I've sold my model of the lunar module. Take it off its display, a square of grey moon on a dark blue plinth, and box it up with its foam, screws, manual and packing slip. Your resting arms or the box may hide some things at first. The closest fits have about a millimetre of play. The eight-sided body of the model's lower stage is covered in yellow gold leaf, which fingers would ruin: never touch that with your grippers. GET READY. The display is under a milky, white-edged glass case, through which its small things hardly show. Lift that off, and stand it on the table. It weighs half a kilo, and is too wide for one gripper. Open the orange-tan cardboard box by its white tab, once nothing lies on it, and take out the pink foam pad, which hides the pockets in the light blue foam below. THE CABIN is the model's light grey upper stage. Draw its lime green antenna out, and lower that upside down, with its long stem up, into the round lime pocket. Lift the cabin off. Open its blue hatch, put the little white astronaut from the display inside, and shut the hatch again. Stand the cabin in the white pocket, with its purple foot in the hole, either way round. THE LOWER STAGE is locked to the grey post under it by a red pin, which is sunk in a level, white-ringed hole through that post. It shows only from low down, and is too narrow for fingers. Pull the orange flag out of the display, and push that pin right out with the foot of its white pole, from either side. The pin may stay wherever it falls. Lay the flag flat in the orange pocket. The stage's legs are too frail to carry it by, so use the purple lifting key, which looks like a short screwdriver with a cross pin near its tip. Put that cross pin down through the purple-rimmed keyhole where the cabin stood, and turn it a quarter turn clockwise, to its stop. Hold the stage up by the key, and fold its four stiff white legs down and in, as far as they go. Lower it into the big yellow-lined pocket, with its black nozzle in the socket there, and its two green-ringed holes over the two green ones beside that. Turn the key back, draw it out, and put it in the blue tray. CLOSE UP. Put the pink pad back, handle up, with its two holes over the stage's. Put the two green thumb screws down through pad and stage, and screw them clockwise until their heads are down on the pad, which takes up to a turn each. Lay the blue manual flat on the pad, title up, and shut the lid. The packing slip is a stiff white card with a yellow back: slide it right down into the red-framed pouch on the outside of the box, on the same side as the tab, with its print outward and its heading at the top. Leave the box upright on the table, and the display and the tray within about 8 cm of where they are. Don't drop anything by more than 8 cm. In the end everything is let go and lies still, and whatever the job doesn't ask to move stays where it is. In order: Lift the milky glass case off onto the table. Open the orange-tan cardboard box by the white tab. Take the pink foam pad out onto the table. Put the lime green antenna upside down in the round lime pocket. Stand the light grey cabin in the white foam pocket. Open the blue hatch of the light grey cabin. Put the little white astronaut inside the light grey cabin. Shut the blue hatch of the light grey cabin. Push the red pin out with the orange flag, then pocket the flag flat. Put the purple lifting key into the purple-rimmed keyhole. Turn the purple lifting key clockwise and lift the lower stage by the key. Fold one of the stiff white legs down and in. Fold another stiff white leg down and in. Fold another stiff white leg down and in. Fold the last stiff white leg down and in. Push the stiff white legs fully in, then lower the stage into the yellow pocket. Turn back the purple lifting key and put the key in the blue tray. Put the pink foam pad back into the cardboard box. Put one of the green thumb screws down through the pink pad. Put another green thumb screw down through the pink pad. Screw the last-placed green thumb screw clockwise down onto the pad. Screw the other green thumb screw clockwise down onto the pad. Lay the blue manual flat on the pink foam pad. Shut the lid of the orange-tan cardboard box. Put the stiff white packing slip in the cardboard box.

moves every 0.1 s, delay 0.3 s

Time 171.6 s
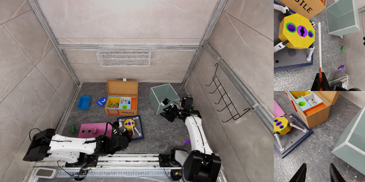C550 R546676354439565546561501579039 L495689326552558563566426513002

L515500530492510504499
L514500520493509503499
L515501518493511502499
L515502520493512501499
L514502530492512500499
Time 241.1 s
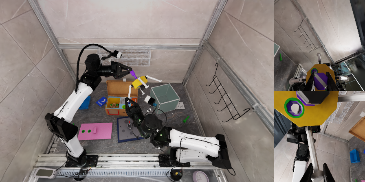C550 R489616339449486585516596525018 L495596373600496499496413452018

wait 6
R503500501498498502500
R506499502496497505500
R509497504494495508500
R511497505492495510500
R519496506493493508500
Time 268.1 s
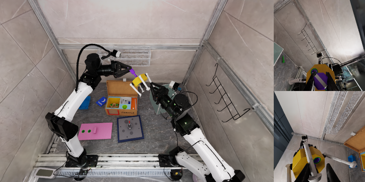C550 R522609359446490584510598517028 L494596377600496505499412453018

R522497479503501502500 L501499490501504500490
R524502477504499499500 L500499494
R523506478504495495500 L498499500
R519509477504492491500 L495497505501496500490
R510511482512495485500 L494496507501495500490
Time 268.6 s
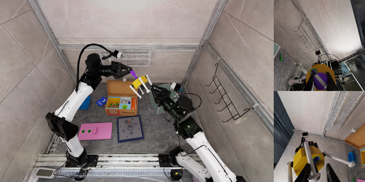C550 R524610354442489581509598520028 L496596373600497497496412452018

R500515487520498479500 L494496507500495500490
R492509492532503474500 L497498507500496500490
R493495496544508472500 L500502507499497500490
R496483499554512472506 L502504506
R502476503559516473506 L502504505
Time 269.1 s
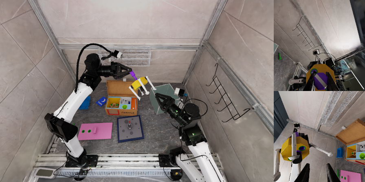C550 R528621348435496576526593527029 L495595371600496496495413450018

R505472504561518474506 L502504504
R505468504563518475500 L502504503
R505468504563518475500 L502504502
R504469503562518475500 L502504502
R503468500562517476505 L502504502
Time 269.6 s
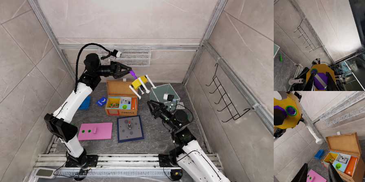C550 R519634348431489571558551564036 L495594372600496499496413450018

R503467498563515476505 L502504502
R506462495549512486500 L502504502
R510456491536509496500 L502504502
R514453490526507504500 L501503502
R515456491519506507500 L501502500
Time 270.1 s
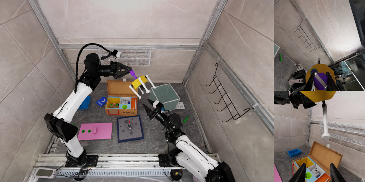C550 R513643352429478567570483569040 L495595372600496499496413450018

R514464494513505508500
R513468496510504508500
R512472497508504508500
R510478499506504507500
R506484500503503505500
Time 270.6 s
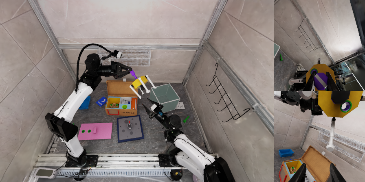C550 R513639350428469563570465562040 L495596373600496499496413451018

R504489501501501504500
R502493501
R500496501
hold
R499502501
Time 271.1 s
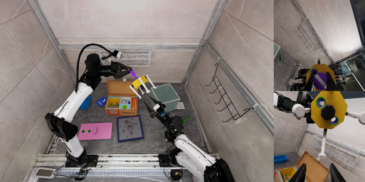C550 R516633349433461563574465558040 L495596373600496499496413451018

R499503501
R499503501
R499503501
R499503501
R499502500
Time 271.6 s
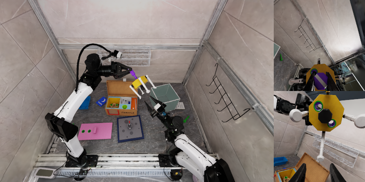C550 R516632349433461563574466558040 L495596373600496499496413451018

R499502500
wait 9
R497504508500498501500
R494508516499496502500
R491505520499495504500
R489501520499495505500
R490485514503496505500
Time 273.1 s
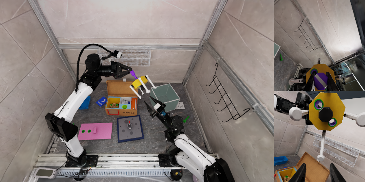C550 R516633351433461563574466559040 L495596373600496499496413451018

R491472509507497506500
R490472509506498505500
R489480510504499503500
R492488506502499502500
R496493503
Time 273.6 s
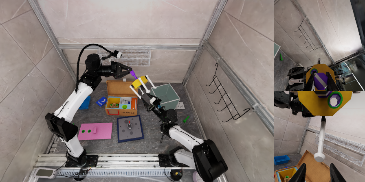C550 R511636361431464562572470563040 L495596373600496499496413451018

R499496501501501502495
R500497500501501502495
R500497500501501502495
R501496501501501502495
R501497501501501501495
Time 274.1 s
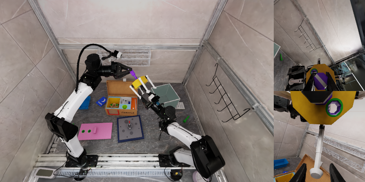C550 R509632363430462561572470563038 L495596373600496499496413451018

R501497500501501501495
R500497500501500501495
R500497500501500501495
R500499500500500500495
R500500500500500500495
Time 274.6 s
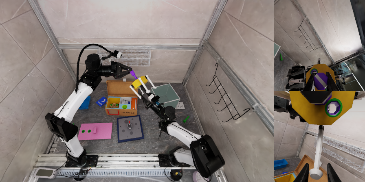C550 R509632363431461561572470562030 L495596373600496499496413451018

R500500499499500500495
R500500499499500500495
R500500500499500500495
R500500500500500500495
R500500500500500500495
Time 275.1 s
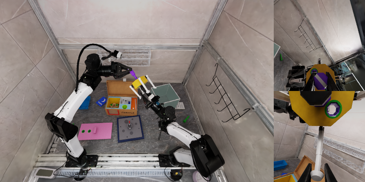C550 R509632363431460561573470562021 L495596373600496499496413451018

R500500500500500500495
R500500500500500500495
R501500500500500500508
hold
hold
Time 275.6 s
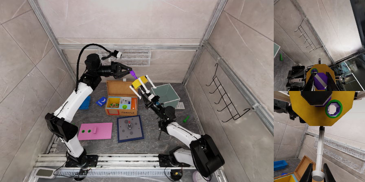C550 R508632363431460561573470562019 L495596373600496499496413451018

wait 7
R500494492497498502500
R500488484495496505500
R501482479494495508500
R502477476494495510500
R505472474494497507500 L501504504
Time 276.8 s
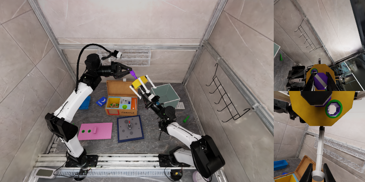C550 R508631362431462561572471563019 L495596373600496499496413451018

R507467471494499503500 L502506507
R507461470495500499500 L502506508
R506456472496500496500 L502506508
R505458479493502493500 L502507508
R503468488489504488500 L502507508
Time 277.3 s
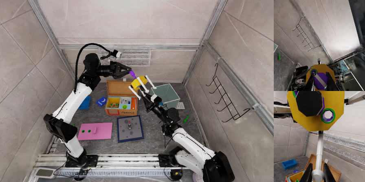C550 R510627354430468564571483568019 L494594371600496497495413451018

R501486495491504489500 L502506508
R501487495498502493500 L502507507
R501487494504500498500 L502507507
R500484493507499500500 L500504506
R500479492509499501500 L498499502
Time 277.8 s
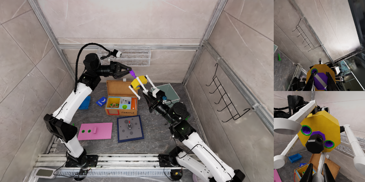C550 R511615348430484569571487569018 L495594371600496497495413450018

R499477491510498502500 L498496501
R500476491509498502500 L498496501
R500477491508498503500 L498496501
R500477492508498504500 L498496501
R500478492507498504500 L498497501
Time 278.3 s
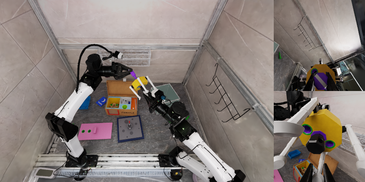C550 R512618349431489572572486568018 L496596372600497497496412453018

R500480493506498504500 L498498502
R500481494506498505500 L498500503
R501483494505498505500 L499502504
R501486495504498504500 L500504505
R501488496504498503500 L500506506
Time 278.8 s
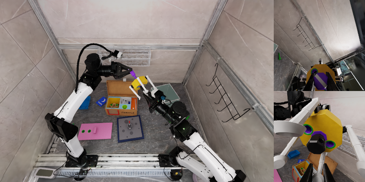C550 R511616348431488571572483567018 L495595371600496497495413451018

R501490496503499503500 L500507506498498501490
R501491497503499503500 L500509507498498501490
R501493497502499502500 L501511508497498502490
R501494498 L501512509497498502490
L501512509496498502490
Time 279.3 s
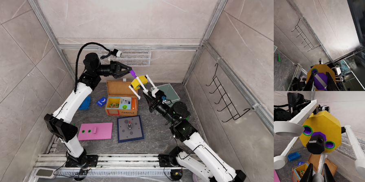C550 R511614347430485570572483568018 L495592370600495496494414449018

R495540518487503492500 L501505499495502501490
R488562531479504488500 L500495490498504500490
R486568534477505486500 L500490486500505499490
R490560527480505488500 L500489486500505498490
R495550521482504489500 L500488485501505498490
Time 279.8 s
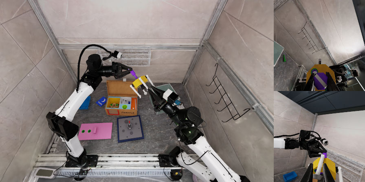C550 R515595338430460560570478567017 L495598377600498503499413451018

R495542515484503490500 L501488485501505498490
R496533511487502491500 L501489486502504499490
R496531509488501492500 L501489487502504499490
R497531509488502492500 L501490487502504499490
R496528506488501492500 L500490488502504499490
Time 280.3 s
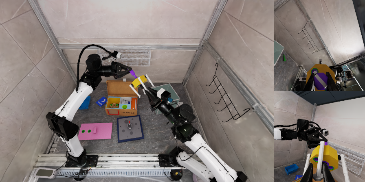C550 R513603343430468564571480567017 L494598377600498503500412452018

R497525503489501492500 L500490488502504499490
R498522501489501492500 L500490488502503499490
R499520500490501493500 L500490489502503499490
R499519499491501493500 L499491491
R499518499491502493500 L498493493
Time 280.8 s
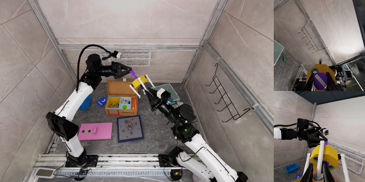C550 R513603343430469565571481568017 L495598377600498502499412452018

R499518501491502493514 L498495495
R500517502491503493500 L498496497
R502515501493503494506 L498498501
R504502494499501497500 L499507515500494500490
R507495486 L501519528497492501490
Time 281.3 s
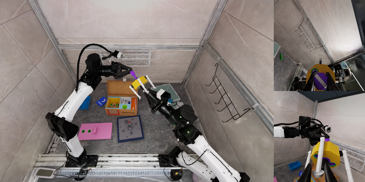C550 R512605341429475566570483569026 L495595372600497496495413452018

R509495482503498500500 L503524530495492502490
R511500480503498500500 L504524529494492502490
R513504479504497500500 L504522526495493502490
R511509485503497500500 L502515518497495502490
R509510488503497500500 L499505508
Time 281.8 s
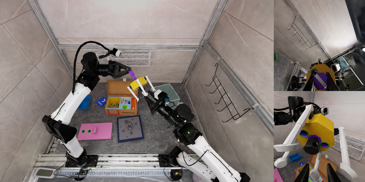C550 R513611342431484570572485567030 L494591367600495493492415448018

R506512493505496500500 L498498500
R505512493507495501500 L499496496
R505519501521495505506 L499495495
R503524507535494509506 L499495495
R500511501533493508500 L499495495
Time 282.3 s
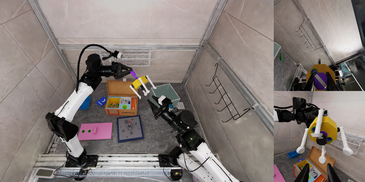C550 R519619340433485573574484565030 L495597374600497500497412452018

R498480488529492507500 L499495495
R499450475528492508500 L499494495
R501448472524493506500 L499494495
R500464478517495503500 L499495496
R499476483511495501500 L499497497
